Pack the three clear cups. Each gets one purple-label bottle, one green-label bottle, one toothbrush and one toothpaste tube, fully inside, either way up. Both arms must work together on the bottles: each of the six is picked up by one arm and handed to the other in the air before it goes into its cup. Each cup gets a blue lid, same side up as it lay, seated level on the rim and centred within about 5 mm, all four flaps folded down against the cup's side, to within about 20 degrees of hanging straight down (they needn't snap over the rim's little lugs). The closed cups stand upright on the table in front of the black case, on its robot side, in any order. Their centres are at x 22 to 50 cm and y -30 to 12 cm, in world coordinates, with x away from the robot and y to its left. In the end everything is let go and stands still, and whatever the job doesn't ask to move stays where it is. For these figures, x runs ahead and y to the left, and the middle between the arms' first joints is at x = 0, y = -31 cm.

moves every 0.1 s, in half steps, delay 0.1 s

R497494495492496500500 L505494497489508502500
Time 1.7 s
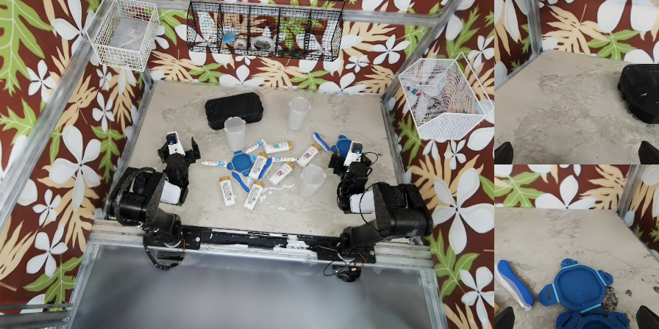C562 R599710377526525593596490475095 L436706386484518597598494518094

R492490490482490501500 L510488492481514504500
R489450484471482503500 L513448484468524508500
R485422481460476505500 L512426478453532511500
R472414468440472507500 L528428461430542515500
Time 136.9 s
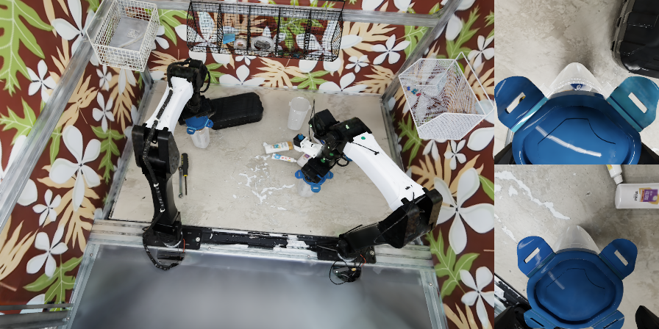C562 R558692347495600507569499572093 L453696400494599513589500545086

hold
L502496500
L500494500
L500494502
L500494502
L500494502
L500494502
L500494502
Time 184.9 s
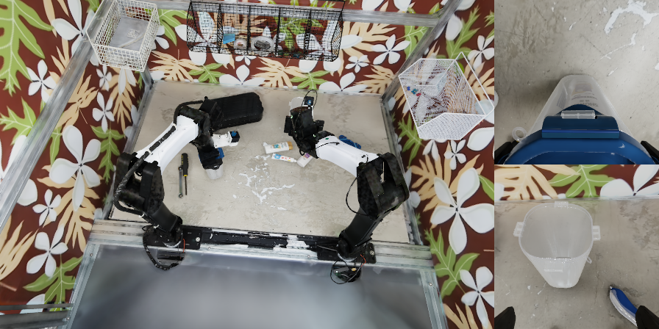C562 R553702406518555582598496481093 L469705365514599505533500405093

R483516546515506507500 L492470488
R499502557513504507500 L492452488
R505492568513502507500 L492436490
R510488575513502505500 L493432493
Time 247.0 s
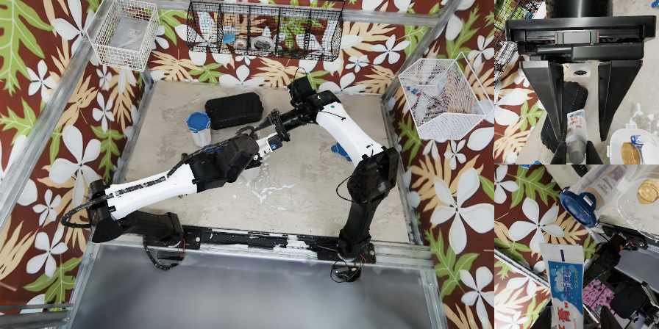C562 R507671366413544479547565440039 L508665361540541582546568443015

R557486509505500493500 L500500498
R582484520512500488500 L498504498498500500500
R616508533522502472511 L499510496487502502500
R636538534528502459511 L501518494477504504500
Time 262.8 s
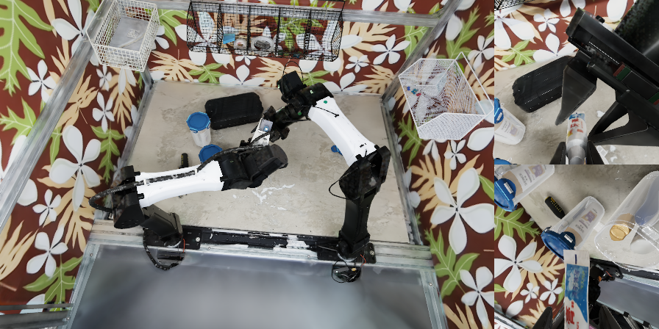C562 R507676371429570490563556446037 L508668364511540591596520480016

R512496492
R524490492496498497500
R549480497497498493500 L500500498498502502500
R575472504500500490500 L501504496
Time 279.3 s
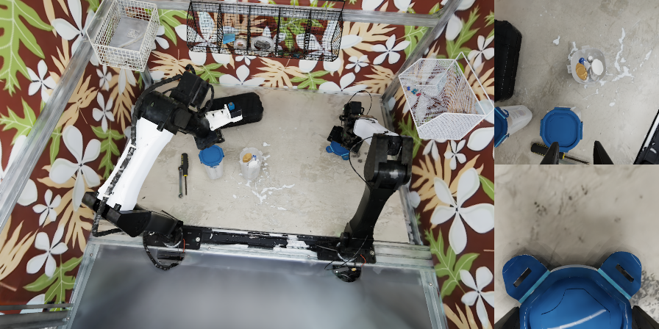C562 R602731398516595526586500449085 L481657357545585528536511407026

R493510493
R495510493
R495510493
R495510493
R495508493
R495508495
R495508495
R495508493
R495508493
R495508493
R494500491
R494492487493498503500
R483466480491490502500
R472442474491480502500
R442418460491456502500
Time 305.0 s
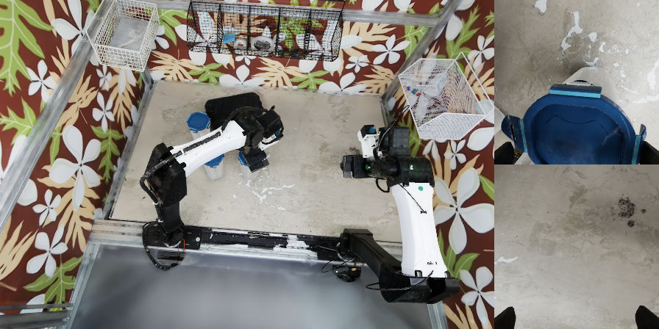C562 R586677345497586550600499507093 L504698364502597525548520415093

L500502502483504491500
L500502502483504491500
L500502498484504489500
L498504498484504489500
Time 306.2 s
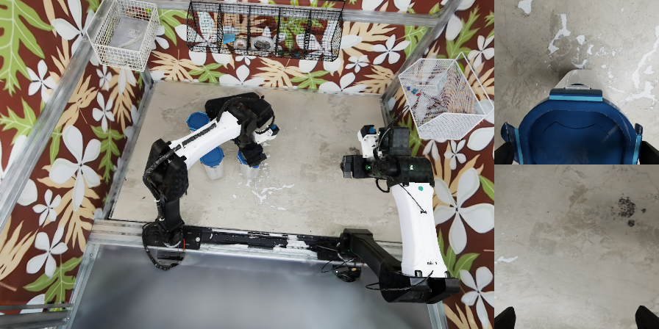C562 R586677345497586550600499507093 L503698366512599511549504413093

L498528481492502498500
L497528483492502498500
L505514493
L508510500
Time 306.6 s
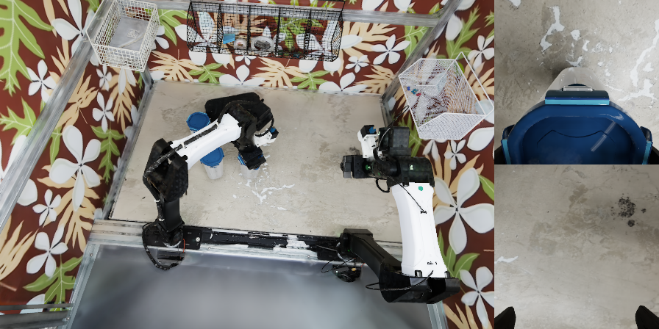C562 R586677345497586550600499507093 L503701364512599508549501413094

L512508500
L515508505
L515508505
L513506505
L510506502498502498495
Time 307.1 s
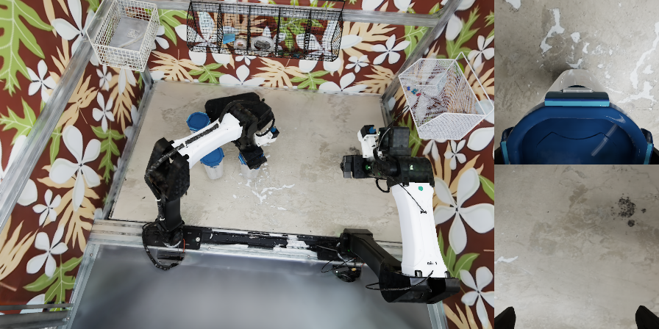C562 R586677345497586550600499507093 L504702365512599508549501413094

L510506502498502498495
L508506502498502498490
L508506502498502498495
L508506500500502498495
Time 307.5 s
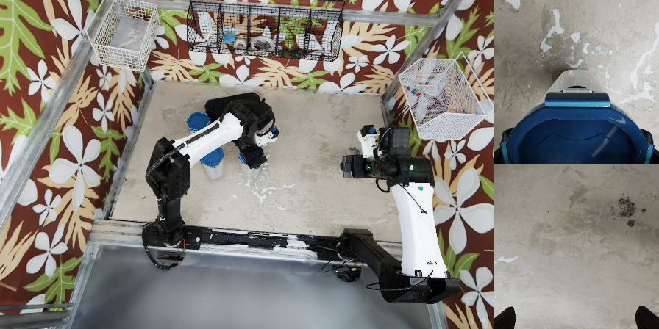C562 R586677345497586550600499507093 L504702365512599508549501413092

L508506502500502498495
L508506502500502498505
L508506502
L508506500
L506506499
L506506501
L504506499
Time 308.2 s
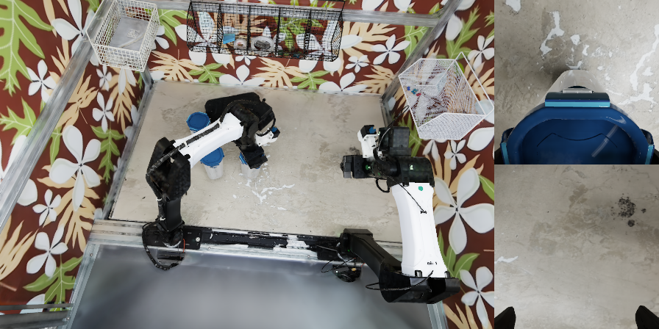C562 R586677345497586550600499507093 L505702365512599508549501413092

L500504498
L498506498
L499504496
L499504496
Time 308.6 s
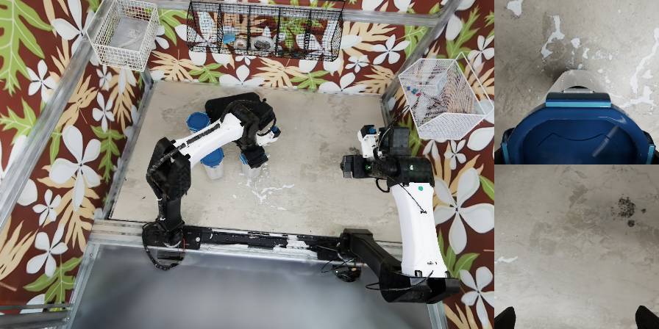C562 R586677345497586550600499507093 L505702365513599509549501413090

L495504495498500502505
L495504495
L495504495498500502514
L495504495498500502505
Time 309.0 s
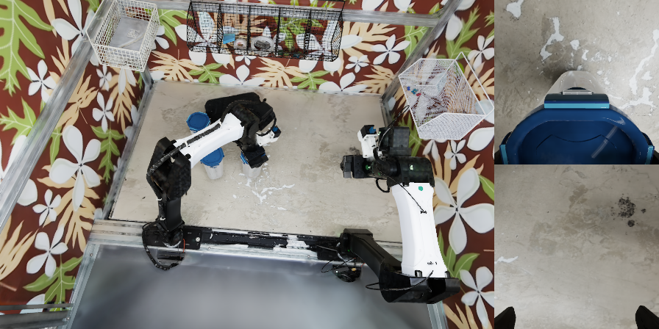C562 R586677345497586550600499507093 L506702365514599509549501413090

L493504495
L491490496
L491480496
L491482496
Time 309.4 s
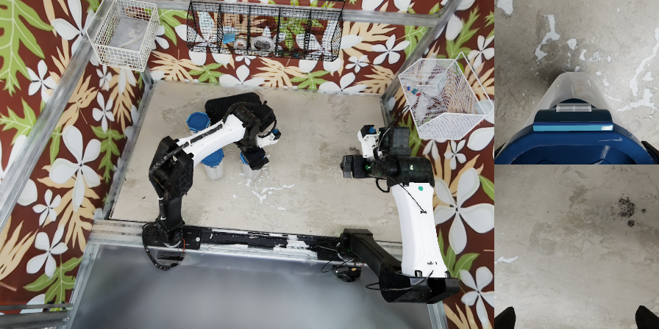C562 R586677345497586550600499507093 L506705365513599507548500412093

L489474496500500502500
L487466493
L485444493
L487426493502498500500
L477410493504494499500
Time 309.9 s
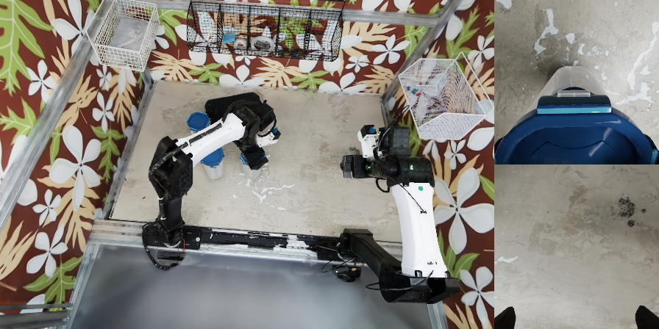C562 R586677345497586550600499507093 L505702364511599505548499412093

L465404493509488498500
L427416488513474494500
L396426488520458492500
L352440488525438488500
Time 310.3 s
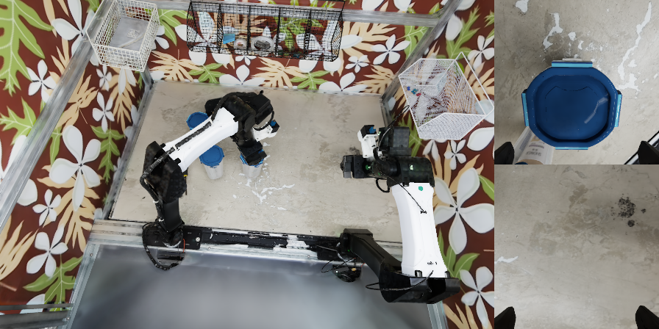C562 R586677345497586550600499507093 L498688361515598510554501416093

L329452491529426485500
L322462492532420482500
L326464495533418478500
L340466497533422476500
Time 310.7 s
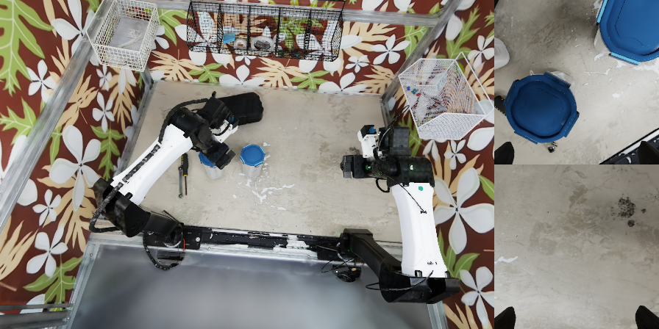C562 R586677345497586550600499507093 L469681356516594529581504442093

L349468499531428477500
L388478501524444482500
L422484503519460487500
L466492510512480492500
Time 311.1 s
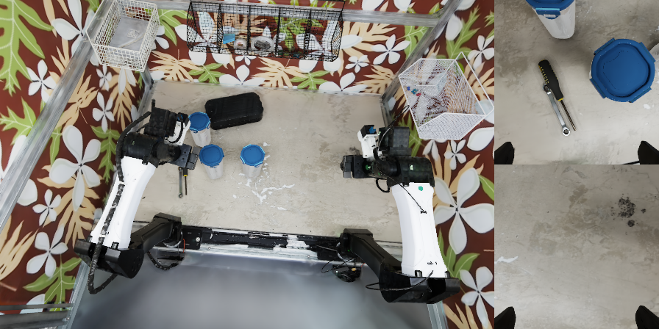C562 R586677345497586550600499507093 L446677353511588546597501475093

L488496512507492495500
L497496514507496497500
L497496514507498497500
L497496514506498499500
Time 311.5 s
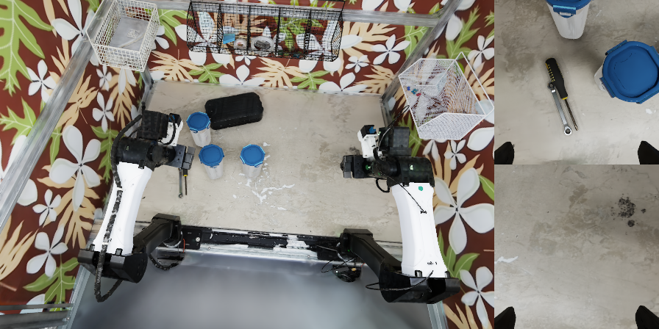C562 R586677345497586550600499507093 L445677353511588547597500478093

L497496514506498499500
L498496512
L497498507
L497498504
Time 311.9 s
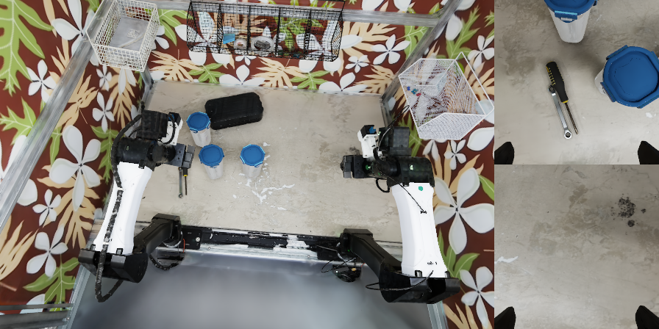C562 R586677345497586550600499507093 L445677355511586549598500478093

hold
hold
hold
hold
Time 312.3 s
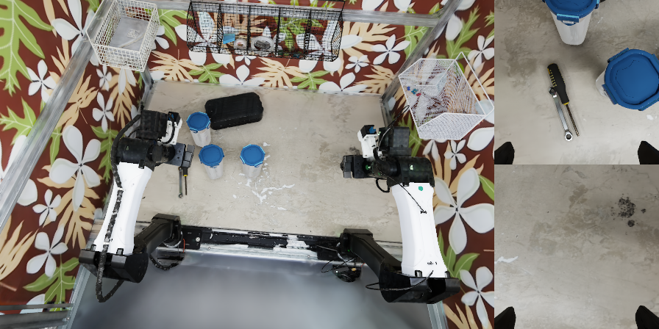C562 R586677345497586550600499507093 L445677355511586550598500479093

hold
hold
hold
hold
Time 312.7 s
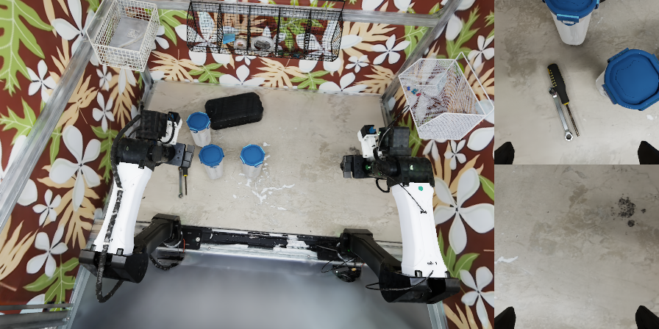C562 R586677345497586550600499507093 L445677355511586550598500478093

hold
hold
hold
hold
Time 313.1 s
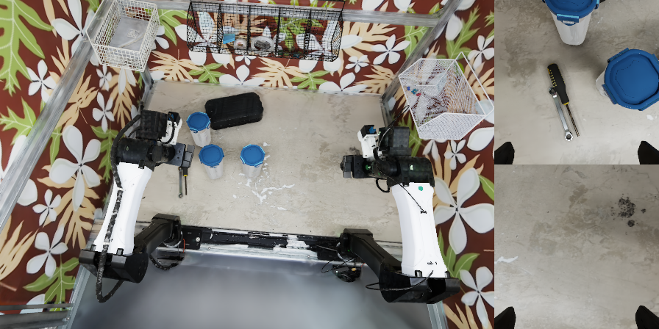C562 R586677345497586550600499507093 L445677355511586550598500478093

hold
hold
hold
hold
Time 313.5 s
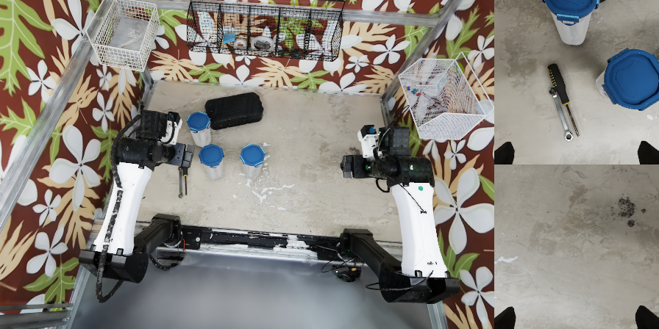C562 R586677345497586550600499507093 L445677355511586550598500478093

done
